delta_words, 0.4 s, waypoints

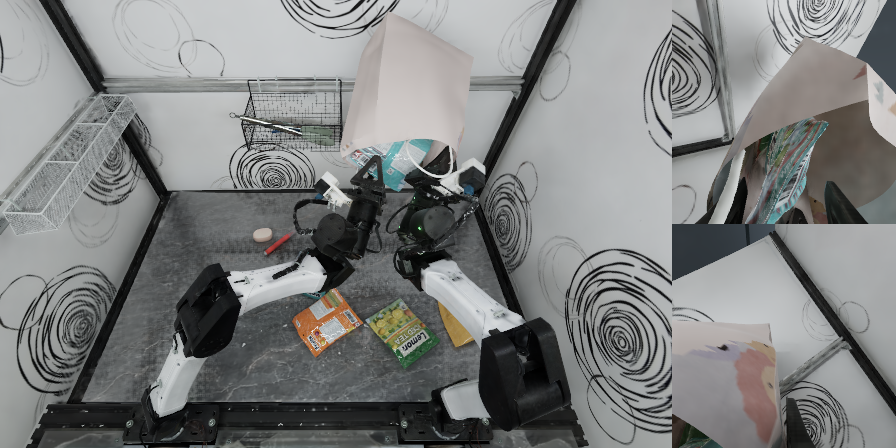R 225 420 529, 43 -45 78, 82 55 -14, 4. L 87 463 536, 31 -46 83, -19 -89 -42, 55. Camera 879, 0 77 64, 100 0 0

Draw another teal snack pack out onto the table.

R left 7 down 18 away 7 tipnear 3 tipright 2 close 2 L right 8 down 11 away 3 tipaway 1 cw 1 tipleft 2 close 1
